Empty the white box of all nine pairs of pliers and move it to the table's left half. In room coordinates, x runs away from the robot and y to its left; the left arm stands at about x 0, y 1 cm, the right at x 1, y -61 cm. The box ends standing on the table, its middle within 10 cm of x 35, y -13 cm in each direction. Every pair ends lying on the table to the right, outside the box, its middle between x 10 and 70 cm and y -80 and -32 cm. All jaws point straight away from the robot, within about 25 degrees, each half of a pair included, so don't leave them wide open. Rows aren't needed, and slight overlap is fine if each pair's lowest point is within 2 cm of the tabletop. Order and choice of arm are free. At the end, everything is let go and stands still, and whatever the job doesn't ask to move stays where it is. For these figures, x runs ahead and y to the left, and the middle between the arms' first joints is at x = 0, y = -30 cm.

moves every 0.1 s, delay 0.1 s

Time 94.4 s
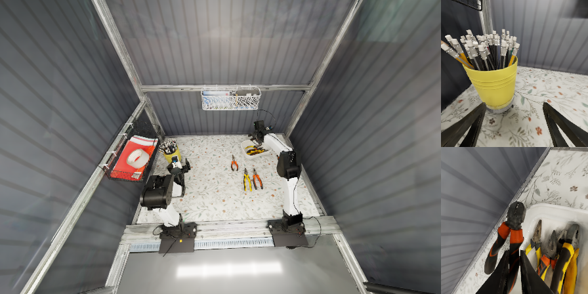C550 R575689438515574566558547433015 L428692386475515596597495526089

R503499465499486501490
R504485467503483502490
R504476472507482503490
R501478474507482502490
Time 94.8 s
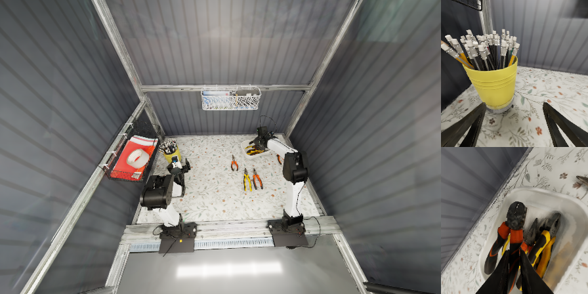C550 R577695425507579560566542438015 L428692386475515596597495526089

R500483471506481502490
R499488469505479502490
R499492469503481502490
R500491468503480502490
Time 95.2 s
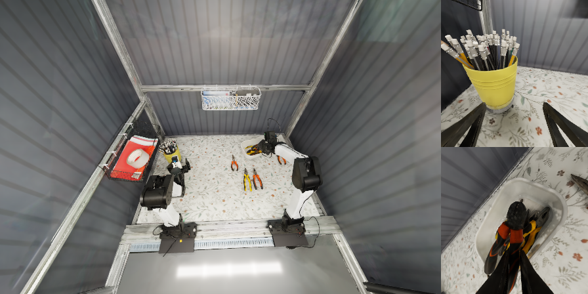C550 R579694413495579561575543450015 L428692386475515596597495526089

R498490467503479502490
R498492468503481502490
R498493465502480502490
R498495462502478502490
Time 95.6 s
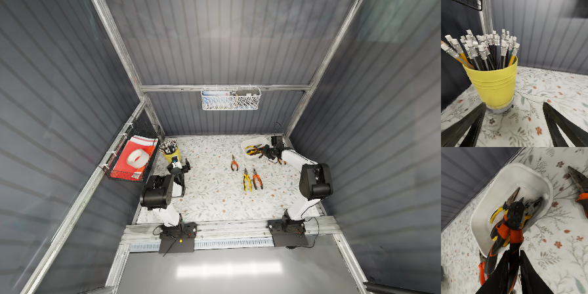C550 R581693402485580559582543462015 L428692386475515596597495526089

R497497463501480502490
R497498460500479502490
R496500457499478503490
R496502458498479503490
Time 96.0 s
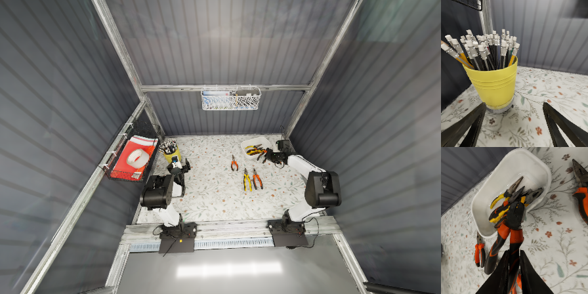C550 R583692391475579556587544477015 L428692386475515596597495526089

R496506454497477503490
R495508452497475503490
R493509457497478504490
R492513456496477504490
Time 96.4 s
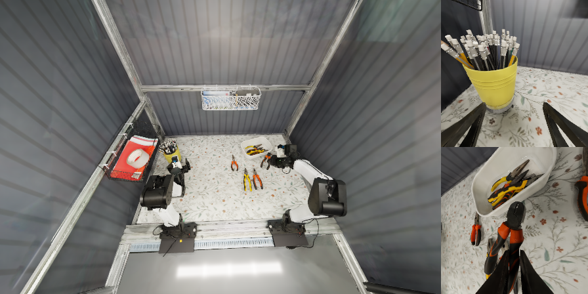C550 R586694380466580550590543492015 L428692386475515596597495526089

R491516455496474505490
R492524454495471505490
R491530455495470505490
R488523466495476506490
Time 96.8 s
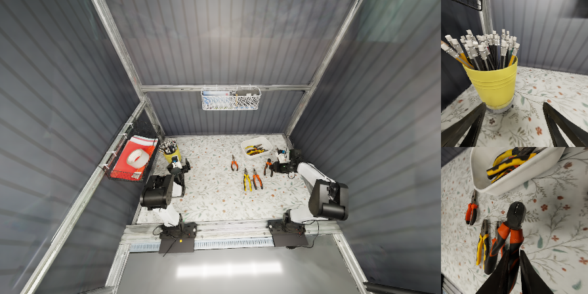C550 R588698370458582540591541509015 L428692386475515596597495526089

R486528473494479507490
R486527478495482507490
R487528481495484507490
R487525482495487508490
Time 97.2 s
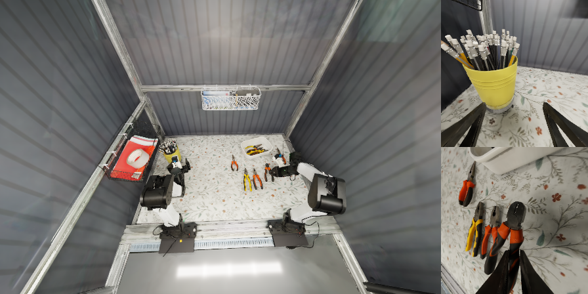C550 R588706365453583529588541525015 L428692386475515596597495526089

R488520485496491508490
R488516487497494508490
R488513488497496508490
R488512489496498508490
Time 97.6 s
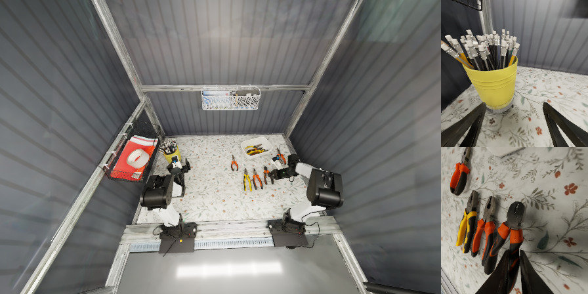C550 R588712363451584525586540532015 L428692386475515596597495526089

R488512489496499508490
R488512488496499509490
R488512488495499509490
R488509488495499509490
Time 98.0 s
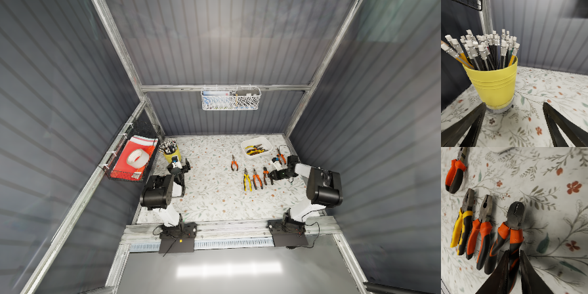C550 R588715364451584525585540533015 L428692386475515596597495526089

R489506488495499508490
R488504487495499508490
R488504487495499508490
R488504486495499509490
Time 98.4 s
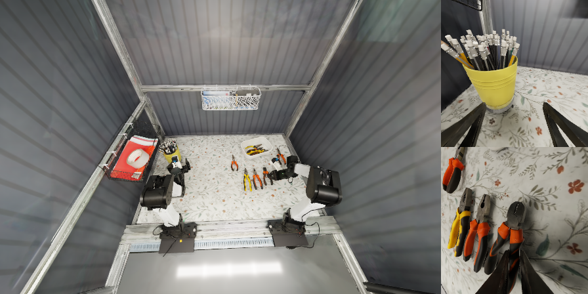C550 R588716364451583525585540533015 L428692386475515596597495526089

R488504486495499509490
R489503487495499508490
R492502490496499505490
R495501493497500503490
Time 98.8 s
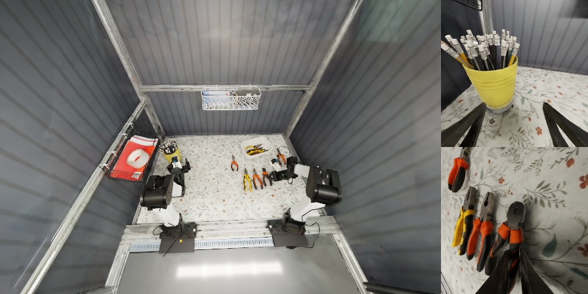C550 R586716362447581524583545533015 L428692386475515596597495526089

R497500495498500502490
R499500498
hold
hold
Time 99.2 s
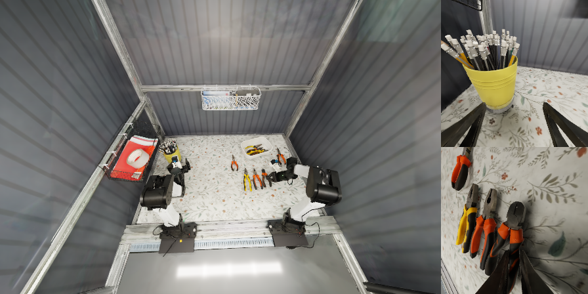C550 R585716361445580522582547533015 L428692386475515596597495526089

hold
R501500501500500500516
R501500501500500500516
R501500501500500500514
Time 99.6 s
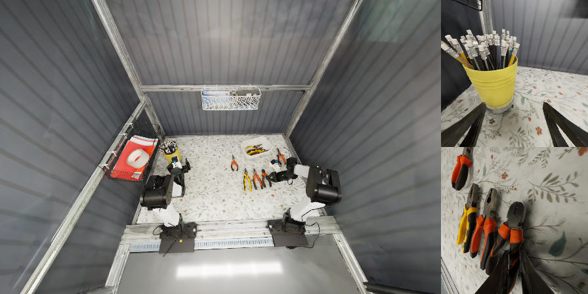C550 R585716361444580522581548533022 L428692386475515596597495526089

hold
R502501500
R502501501
R515482501
R529462501
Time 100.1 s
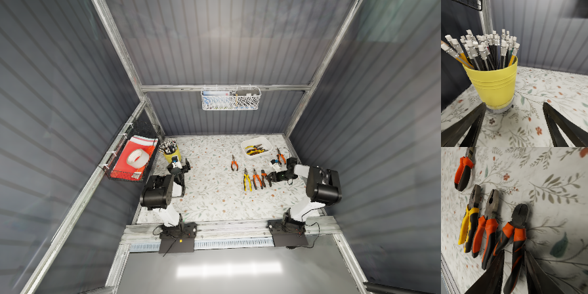C550 R585716361443579522581549533029 L428692386475515596597495526089

R526452502498508497500
R514450497497514496500
R498458493494519495500
R495464496491523495500
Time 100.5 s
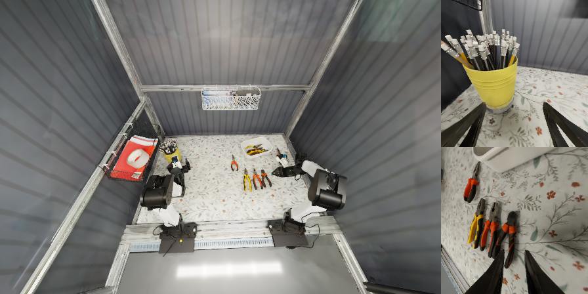C550 R593702364448580528585546526029 L428692386475515596597495526089

R497473507491527495500
R499477515491530495500
R500483523492532494500
R499486529494533493500
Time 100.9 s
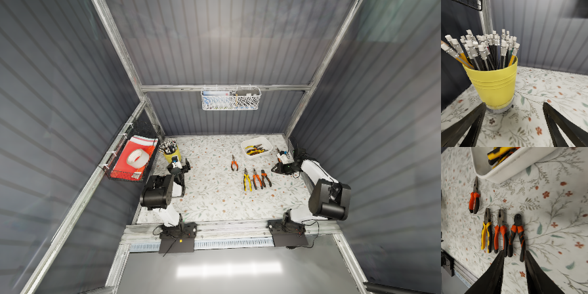C550 R590694365456585531589545505029 L428692386475515596597495526089

R499490537496533493500
R500494544497534492500
R501498549497535492500
R501499550498535492500
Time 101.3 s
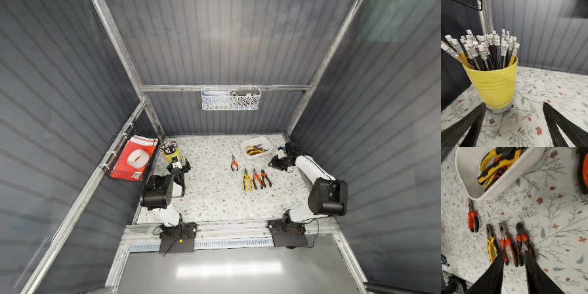C550 R586692374469589533590539479029 L428692386475515596597495526089

R501498550499535492500
R501496549500535492500
R500496549500535492500
R500497546499535491500
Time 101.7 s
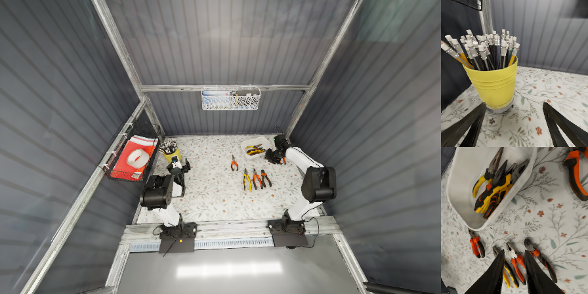C550 R582693388483592534582532453029 L428692386475515596597495526089

R500498542498535491500
R500499539497534491500
R502500534497533491500
R503500528497530492500
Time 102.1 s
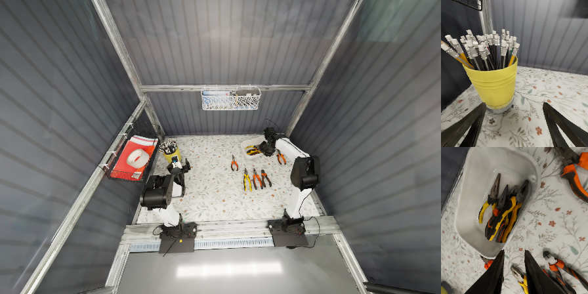C550 R578693404497594534568527432029 L428692386475515596597495526089

R505501519497526492500
R506500508498519493500
R506500506498516493500
R505500506498514493500
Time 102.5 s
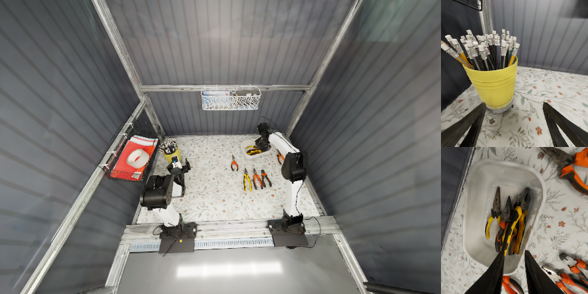C550 R577694411507595530554522419029 L428692386475515596597495526089

R504499510499513493500
R503501508499512493500
R504501505499511493500
R504500505499510493500
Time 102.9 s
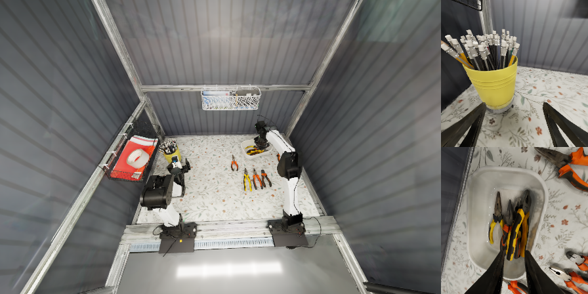C550 R576694415511595528546520414029 L428692386475515596597495526089

R504500505499510493500
R504500505499509494500
R505501501499507494500
R505501498499505494500
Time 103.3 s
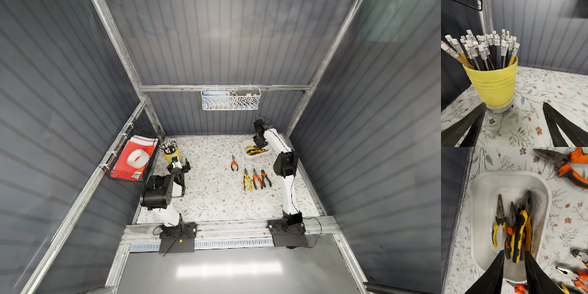C550 R575694418513595527541519411029 L428692386475515596597495526089

R505501497500504494500
R505500499501504494500
R504500501502503494500
R504500501502503494500
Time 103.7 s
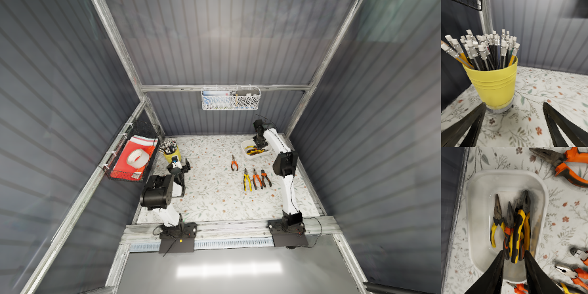C550 R576694418515596525540517410029 L428692386475515596597495526089

R504500501501502495500
R504500500501502497500
R503501500
R502502500
